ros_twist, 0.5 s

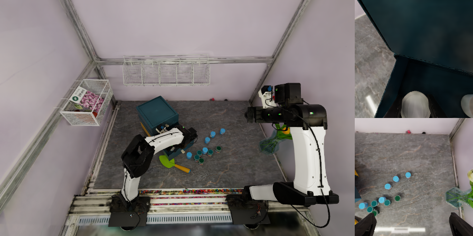R 287 -301 390, 64 0 -77, 0 -100 0, 89. L 316 140 126, 47 58 -66, 77 -64 -2, 32. Camera -126 70 891, 62 -2 -78, -2 -100 1

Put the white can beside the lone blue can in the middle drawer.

right_twist: {linear: {x: 0.000, y: 0.000, z: 0.000}, angular: {x: 0.00, y: 0.00, z: 0.00}}
right_gripper: {position: 0.089}
left_twist: {linear: {x: -0.001, y: 0.003, z: 0.000}, angular: {x: 0.00, y: 0.01, z: 0.00}}
left_gripper: {position: 0.026}
